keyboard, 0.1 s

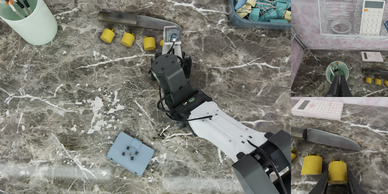R 74 740 252, -7 57 82, 100 2 7, 31. L -278 429 268, 6 52 85, 100 -2 -6, 5. Camera 768, 2 99 16, 100 -2 0

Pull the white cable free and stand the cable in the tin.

R> x31 L> f22 w8 k1 x5
